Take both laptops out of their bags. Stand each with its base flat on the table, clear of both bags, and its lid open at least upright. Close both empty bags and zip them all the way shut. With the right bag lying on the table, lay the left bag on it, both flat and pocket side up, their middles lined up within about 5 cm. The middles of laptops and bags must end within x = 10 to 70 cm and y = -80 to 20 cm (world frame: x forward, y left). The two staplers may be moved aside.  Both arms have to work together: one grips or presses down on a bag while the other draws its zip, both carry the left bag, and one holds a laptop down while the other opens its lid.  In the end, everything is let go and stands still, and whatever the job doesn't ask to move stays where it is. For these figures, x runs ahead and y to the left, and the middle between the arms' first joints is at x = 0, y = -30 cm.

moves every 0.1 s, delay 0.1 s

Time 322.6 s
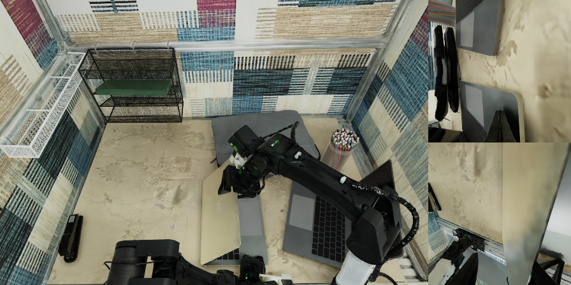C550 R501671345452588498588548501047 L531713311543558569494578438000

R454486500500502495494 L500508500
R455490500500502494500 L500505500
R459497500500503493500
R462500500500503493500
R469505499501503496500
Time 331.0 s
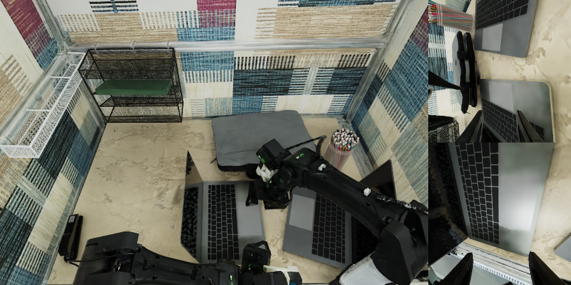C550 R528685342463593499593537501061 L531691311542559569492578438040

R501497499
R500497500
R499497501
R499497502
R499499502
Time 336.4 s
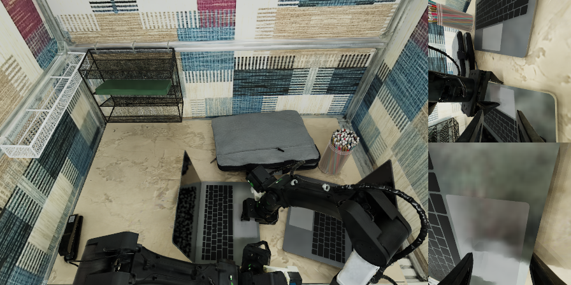C550 R526716343469595502595531498061 L531691311542559569492578438040

R502482494497496506500
R507470494497496505500
R509453495498497504500
R509438500500498503500
R508430504502498502500
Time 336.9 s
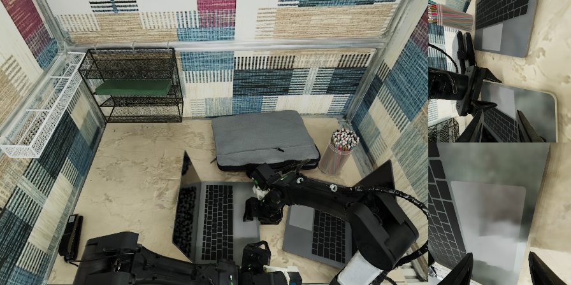C550 R527707342464593498593536498061 L531691311542559569492578438040

R510431500
R515436496
R518438493497498498500
R515456491497498498500
R512473489498498498500
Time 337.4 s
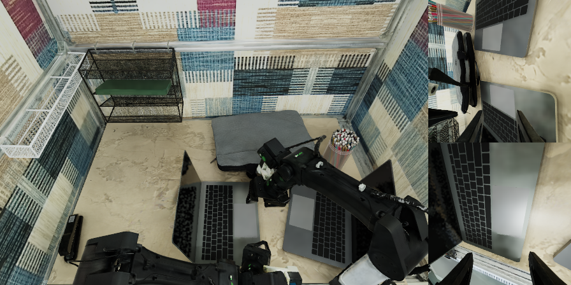C550 R529684346462593501593538500061 L531691311542559569492578438040

R510488487498498498500
R507490491
R505490495
R504489496
R503490498
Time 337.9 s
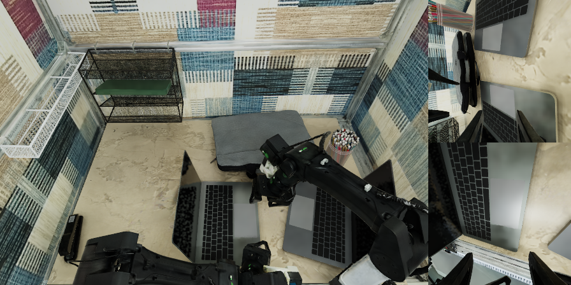C550 R531683343465594497594535500061 L531691311542559569492578438040

R501491500
R500494502
R500497502
hold
hold
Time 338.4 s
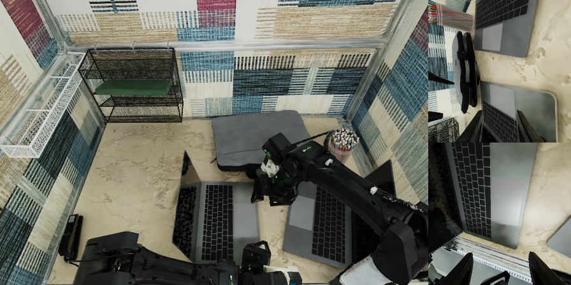C550 R531681342464593498593536501061 L531691311542559569492578438040

hold
hold
hold
hold
hold
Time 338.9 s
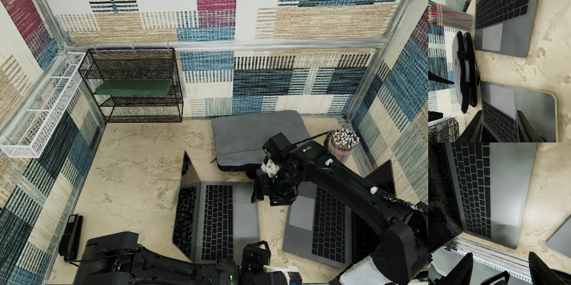C550 R531681342464593498593536501061 L531691311542559569492578438040

hold
hold
hold
hold
hold
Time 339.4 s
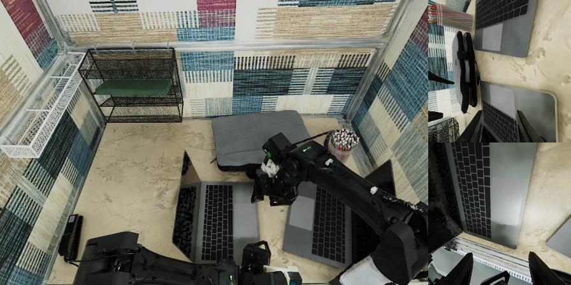C550 R531681342464593498593536501061 L531691311542559569492578438040

done
